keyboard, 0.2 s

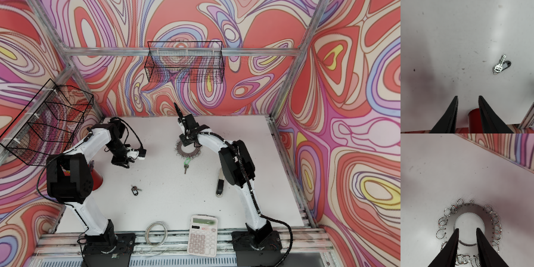R -77 795 612, -32 81 49, 84 0 54, 28. L -358 780 447, 9 100 -4, 4 -4 -100, 35. Camera 873, 0 77 63, 100 0 0

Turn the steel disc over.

R> x1 L> d3 f5 s10 k4 e6 l2 x6
